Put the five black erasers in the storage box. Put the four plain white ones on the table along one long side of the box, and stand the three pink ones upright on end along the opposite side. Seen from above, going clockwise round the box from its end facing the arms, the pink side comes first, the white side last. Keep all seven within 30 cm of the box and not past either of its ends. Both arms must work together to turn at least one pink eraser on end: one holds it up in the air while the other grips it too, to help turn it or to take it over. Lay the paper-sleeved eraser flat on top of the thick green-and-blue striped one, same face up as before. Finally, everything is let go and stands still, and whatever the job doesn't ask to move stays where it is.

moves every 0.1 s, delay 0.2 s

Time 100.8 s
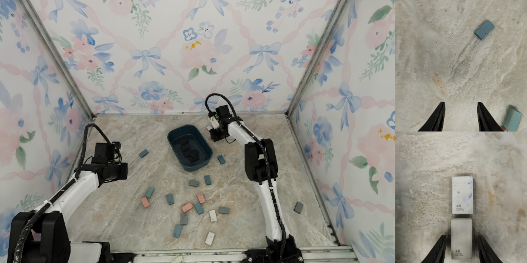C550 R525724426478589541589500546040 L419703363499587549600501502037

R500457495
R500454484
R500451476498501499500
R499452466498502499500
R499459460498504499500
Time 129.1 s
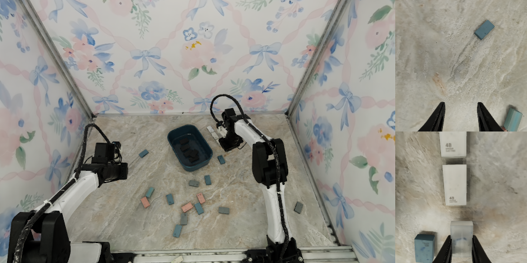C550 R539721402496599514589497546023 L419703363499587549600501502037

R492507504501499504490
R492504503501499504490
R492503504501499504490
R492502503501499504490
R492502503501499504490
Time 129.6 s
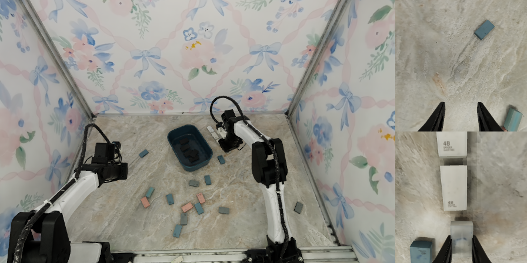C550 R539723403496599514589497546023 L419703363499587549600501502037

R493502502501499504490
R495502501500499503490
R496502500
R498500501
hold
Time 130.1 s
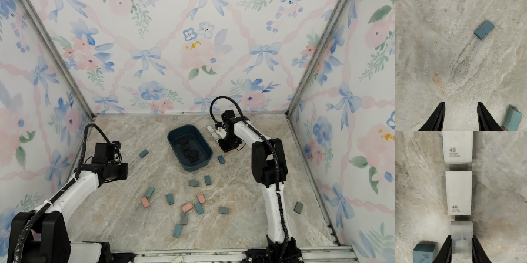C550 R538724403492599514588500547023 L419703363499587549600501502037

R500497502
R500497502
R500497502
R500497502
R500497502
R500497502
R500498501
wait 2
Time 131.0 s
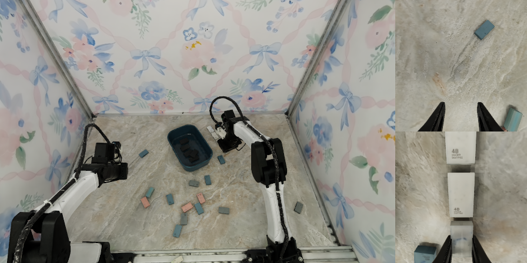C550 R537724404492599515588500547023 L419703363499587549600501502037

hold
R500499499500501500518
R500499499500501500518
R501500499500501500513
hold
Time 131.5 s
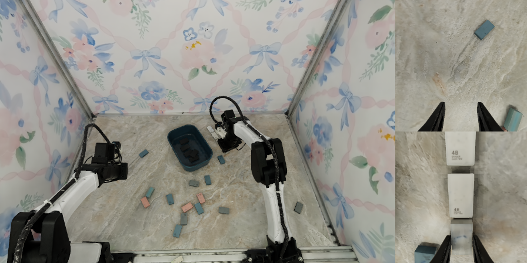C550 R537724404492599515588500547040 L419703363499587549600501502037

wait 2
R500489499
R500477499
R499463498501499500500
R498450499502498500500
R494445491503493500506
R491442484503489501506
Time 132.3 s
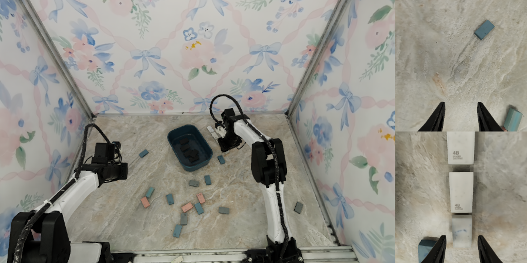C550 R537720403492599513588501547040 L419703363499587549600501502037

R486447474504482501500
R479454468504477502500
R475468461503473502500
R474478459502471502500
R474485460502470503500
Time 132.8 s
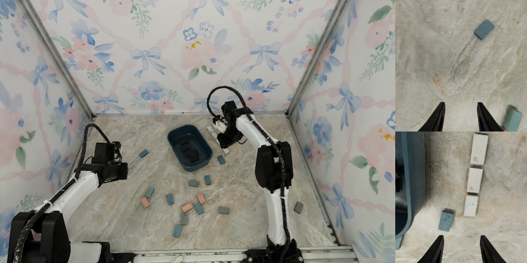C550 R533703395489598516579499562046 L419703363499587549600501502037

R474487463503469504500
R472488465504469505500
R471489466505469505500
R471492465505469506500
R471494465504469506500
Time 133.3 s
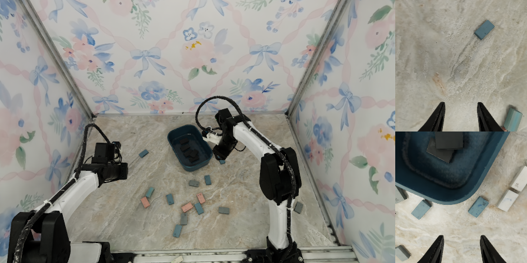C550 R526702380484598509555501583046 L419703363499587549600501502037

R471496464504469506500
R471497465504469507500
R471499463503469507500
R471499463503470507500
R471501463503470507500
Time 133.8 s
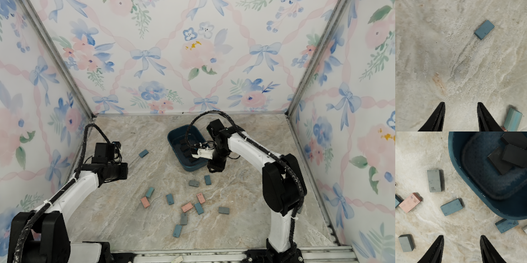C550 R516703365477597503522502598046 L419703363499587549600501502037

R471503462502470507500
R472504463502470507500
R472506463501471507500
R473507464501472507500
R475507466501474507500
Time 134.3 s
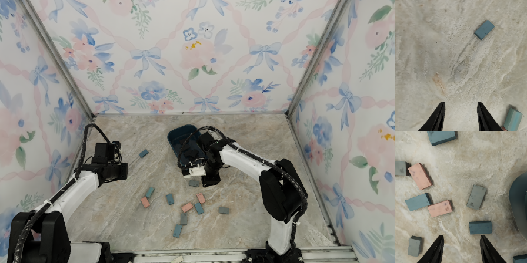C550 R506708349474596493482502598046 L419703363499587549600501502037

R480504474501480507500
R483504479500484506500
R485504483500487505500
R486505484499488505500
R489507483498489504500
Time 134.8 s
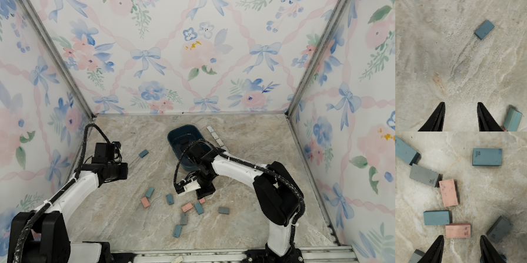C550 R500712340473595488461501592046 L419703363499587549600501502037

R491508485498491503500
R493509487498493502500
R493510488497494501500
R494511489497495501500
R495512489497495501500
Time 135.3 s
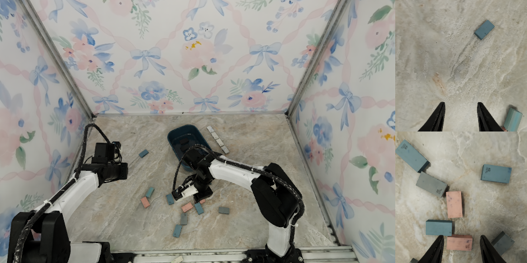C550 R496713337471595486452498588046 L419703363499587549600501502037

R496510489497496501500
R497508490497497501500
R497506492497497501500
R498506492496498501500
R499505492496498500500
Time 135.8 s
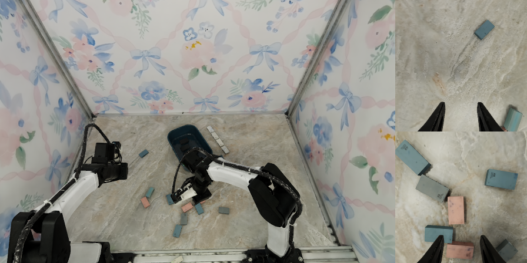C550 R495715335471595486449497586046 L419703363499587549600501502037

R499505492496498500500
R500504493497498500500
R500502494
R501501496
hold
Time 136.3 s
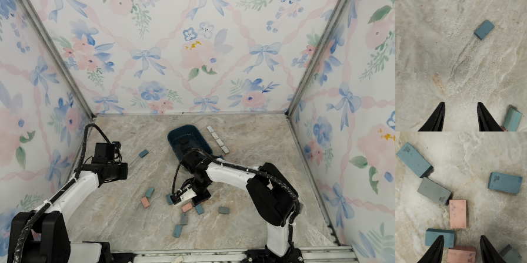C550 R495717334471594483448499586046 L419703363499587549600501502037

hold
hold
R500506498
R498512498
R497511498
R495511501
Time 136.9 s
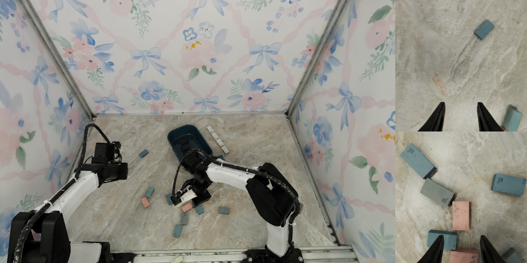C550 R495718333471594482447501585046 L419703363499587549600501502037

R494509503
R494509503
R495509502
R495506503
R495506503
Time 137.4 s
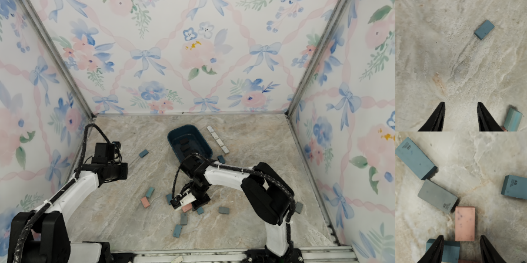C550 R494722331472594481446501584046 L419703363499587549600501502037

R494507503
R495507503
R496505503
R497502504
R497500504
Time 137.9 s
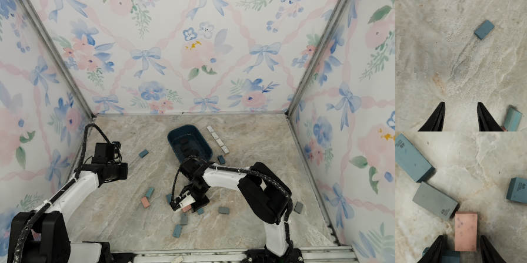C550 R493725331472594481446501584046 L419703363499587549600501502037

R498500504
R498500503
R498500503
R499500502
hold
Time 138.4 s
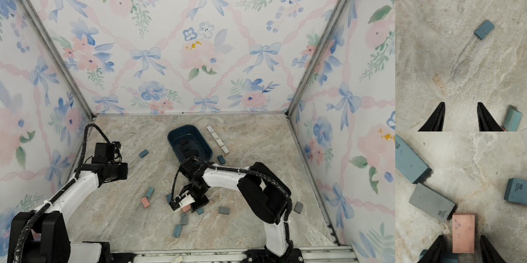C550 R493725332471594482447500585046 L419703363499587549600501502037

hold
hold
R501501501500500499469
R501501501500500499469
R501500501500500499484
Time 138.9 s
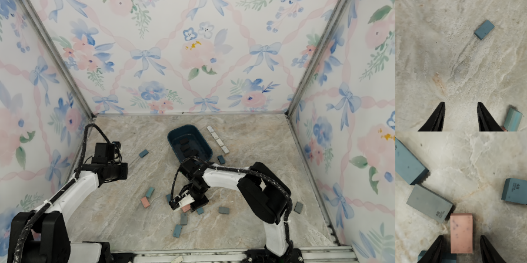C550 R493725332471594482448500585039 L419703363499587549600501502037

R501500501500500499492
R501500501500500499492
R500500501500500499492
R500494501 L506498499503505500500
R501488501 L512496498505510499500
R501478501500500501490 L518494496508517499500
R499469502 L524490496511521499500
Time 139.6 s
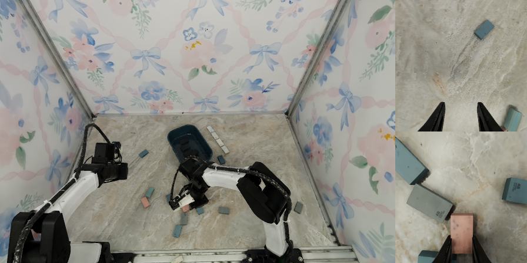C550 R493725332472594481448501585024 L420703362500587550600501500037

R499464506499503507490 L528489496513525498500
R498459508497506512490 L530488497514526497500
R498460510496508517490 L530488498514526497500
R498462510494509519490 L532488498514527496500
R496467508494509520490 L533488498514527495513
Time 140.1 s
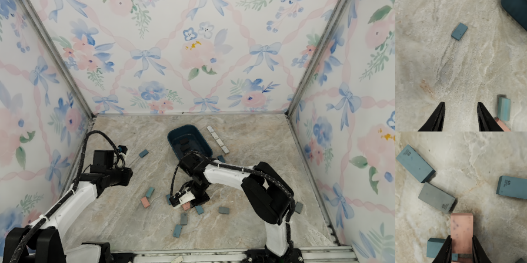C550 R494718333468593480451502587024 L428701360515580558597500475037

R496471506493508520490 L533488497514528494513
R495473505494508521490 L534487496513528494507
R494472507495509522490 L534486495514528493500
R493472508496509522490 L534485495513528492500
R492470510497509523490 L534486493513528491500
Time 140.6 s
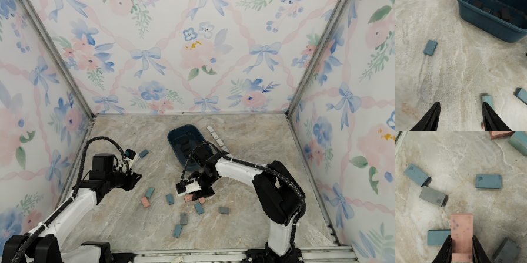C550 R496712337451584477463503593024 L438699358537572559585499447049

R491471511497508523490 L535486493513528490500
R492471510498508524490 L536489492511528490500
R492470511499508524490 L536491491510528490500
R492470511499509524490 L535490490510528489500
R491468513501509524490 L536488489510529488500
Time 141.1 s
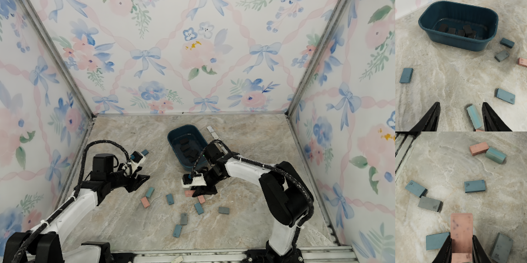C550 R496709340433572479475505597024 L449696356561560552566499425049

R491468514501508525490 L536486490510529487500
R490468514502508525490 L537485490509529487500
R490468515503508525490 L538481492510528486500
R490468515504508525490 L538480492509528485500
R490466515505508524490 L536481491508527485500
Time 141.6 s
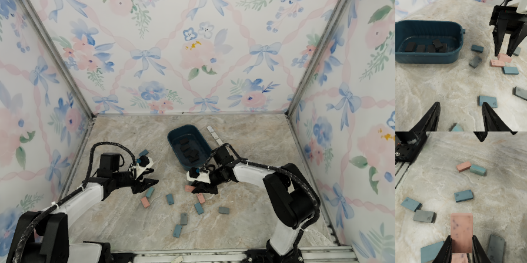C550 R495707343418556486487506599024 L461696353581549533539496408049

R491466514506505520490 L527484492507521488500
R491467512507504518490 L524485492506518489500
R492469511507502516490 L521487493505515490500
R494474508506502514490 L521489494504514491500
R495477506506501512490 L518490495503512492500
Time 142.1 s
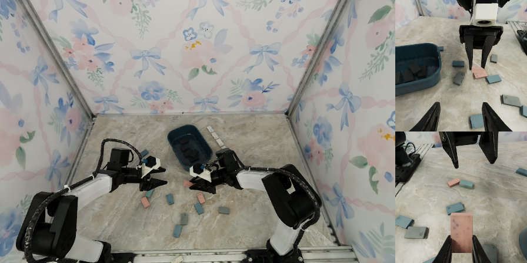C550 R493704347410543494496506600024 L470693352591539516518498402049

R496480505506501510490 L514490496503510493500
R496484504505500508490 L513491497503508494500
R495486503504500508490 L512492497502507494500
R494488502504500507490 L513494497502507495500
R494490501504500507490 L513494498501506495500
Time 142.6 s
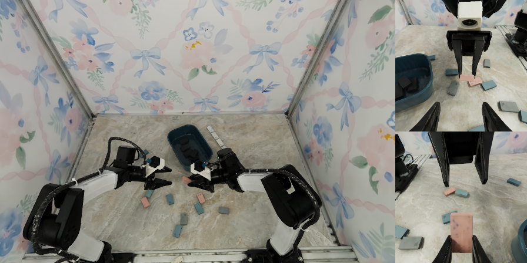C550 R491700349406535498499503600024 L475693350594534507508499400049

R496490500504499506490 L510493499501505495500
R497489500504499505490 L506493499501504496500
R497489499504498504490 L504493499500503496500
R498490499504498504490 L504494499500503496500
R498490498504498504490 L503494499500503496500
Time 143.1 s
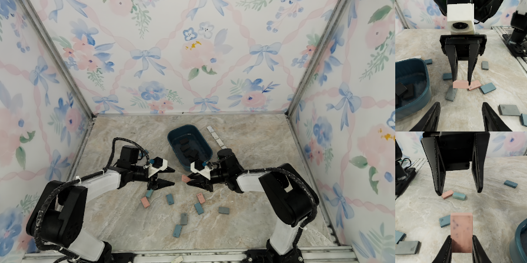C550 R491701350406533499501504600024 L478693350594533505505500400049

R498491498504498504490 L503494499499503497500
R499492498503499503490 L503495499499502497500
R499494499 L502496499
R500495499 L501499498
R500496500 L500501498
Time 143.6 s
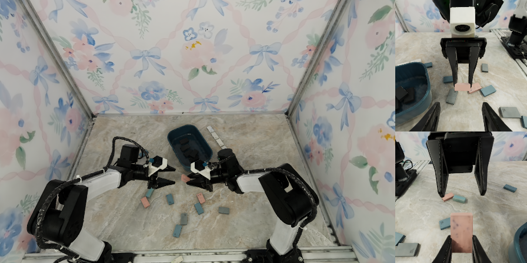C550 R490699350405530499500501600024 L479691350595530503503501400049

R500497500 L500502499
R500497500 L500502499
R500497500 L500502499
L500502499
L499502499
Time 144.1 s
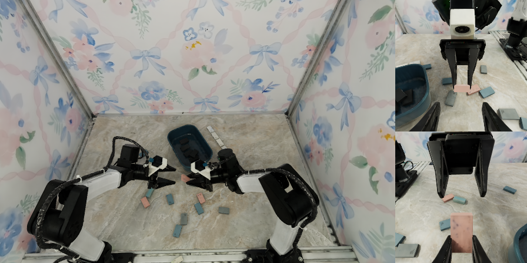C550 R490698349404530499499501600024 L479690350596529502503500400049

L499503499
L499503499
L499502499
hold
hold
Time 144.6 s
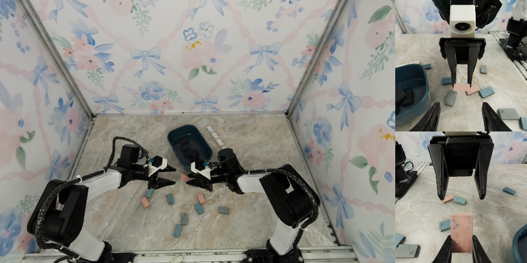C550 R490698349404529499499500600024 L479691350596529502502500400049

hold
L507503500
L513504500
L513504501
L512504504501499501500
L511503506
L511503506
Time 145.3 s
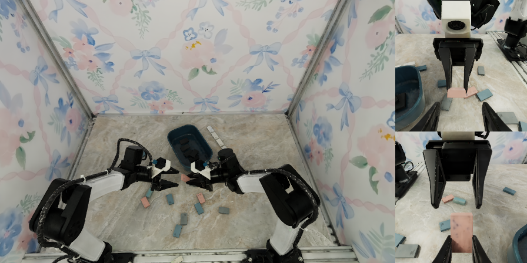C550 R490698349404529499499500600024 L482692349596529500501499400049

L511503505
L508502506
L507503506
L508503505
L508503505
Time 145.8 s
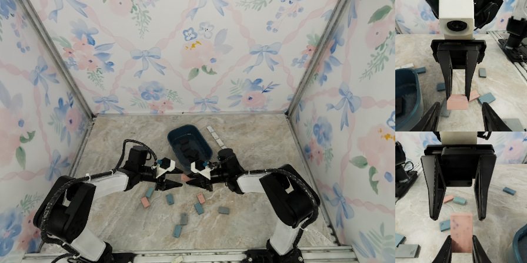C550 R490698349404529499499500600024 L486693349596529500500499400049

L506502504
L503501505
L501501505
L501501504
L501501504
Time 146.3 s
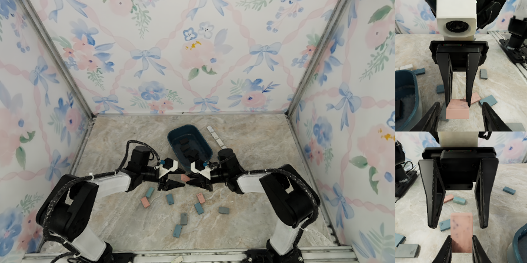C550 R490698349404529499500500600024 L488693349596529500501499400049

L500501504
L500501503
L500501502
hold
hold
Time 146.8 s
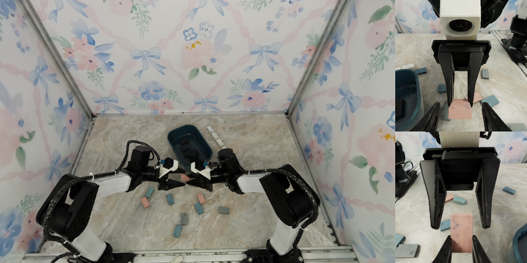C550 R490698349404530499500500600024 L488694350595530502502500400049

hold
hold
L500499500500501501461
L500500500500501501461
L500500500500501501479
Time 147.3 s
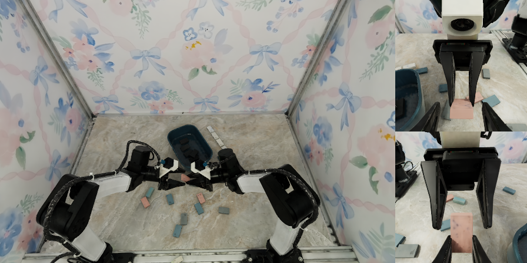C550 R490698349404530499500500600024 L488694350595530502502500400031

L500499500500501500487
L500499500500501500487
L500499500500501500487
hold
hold
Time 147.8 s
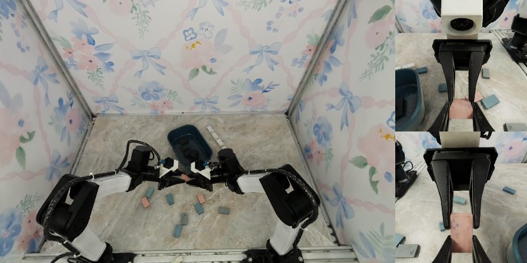C550 R490698350404530500500500600024 L488694350595530502502500400024

hold
hold
hold
R500500500500499500527
R500500500500499500527
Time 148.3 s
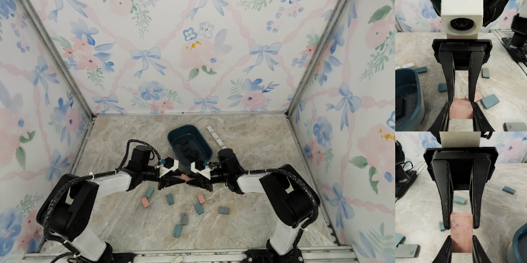C550 R490698350404530500500500600024 L488694350595531502502500400024

R500500500500499500518
hold
hold
hold
R508496501 L490496501
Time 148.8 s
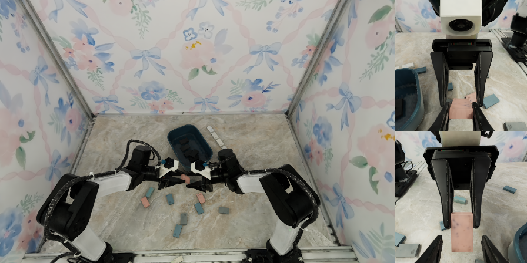C550 R490698349405530499500501600049 L488694350595531501501500400023

R516493501 L480493502500499500490
R512493496500506496500 L472494509500492504490
R506493492501512493500 L467493517501485507490
R493498487500517490500 L471494521501481510490
R483506488498520487500 L473502525500477512490
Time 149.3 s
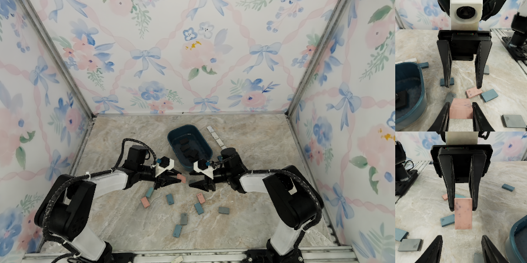C550 R493696348405532502502500600049 L482693352595532506506498400023

R479512494496524486500 L475510526497475514490
R480514499495528486500 L476514528495473514490
R481514501494530486500 L475515529494471514490
R481513502495531486500 L475514530493470514490
R480510505495531487500 L475513531493470513490
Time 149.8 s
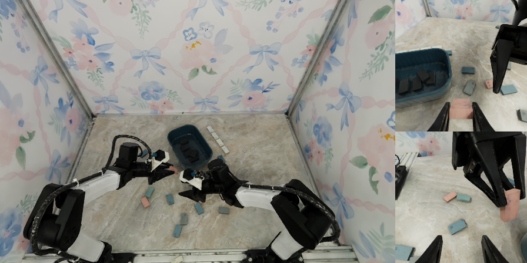C550 R482699339413546516518500598049 L474694361585545528531500405023

R477505508496531488500 L476511531494470513490
R476508509495532489500 L477508533494470512490
R478515507494532488500 L479507534494470512490
R480518504493531487500 L479510534493470511490
R480517504493531488500 L478515533491469511490
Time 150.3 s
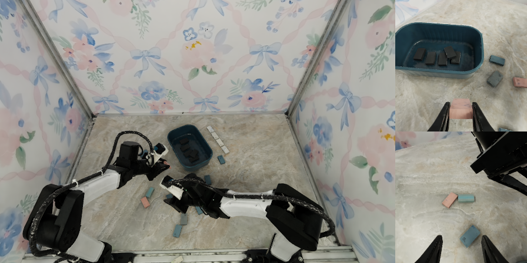C550 R469702333428561533543501590049 L467698371566559547559499419023

R480516504493530489500 L477518532490469511490
R480517503493529489500 L477517531490469510490
R483520502493528489500 L477516530490470510490
R486520502493526490500 L478516527490471509490
R494518503495522492500 L481513520493477507490
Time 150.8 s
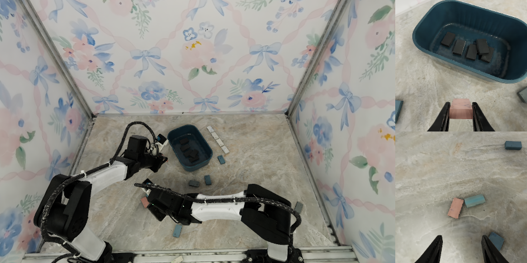C550 R456706331445572542563502578049 L463703381545570555579498439023

R499516504497518493500 L482514515494479506490
R500515505498516494500 L484514512494482505490
R498513505499513495500 L486513513495483505490
R496511505500511496500 L488510512496486504490
R499509505501509496500 L489507509498488504490
